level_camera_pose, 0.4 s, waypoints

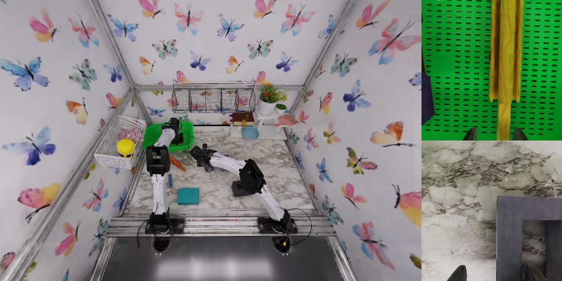R -37 834 499, -4 86 50, 100 3 3, 47. L -247 815 666, -6 92 38, 98 0 18, 31. Camera 888, 0 77 64, 100 0 0
R491708375496586550600503503047 L438704416494592538598500518031

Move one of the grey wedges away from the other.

R492714377499588548600500503046 L438704417494592538598499518032
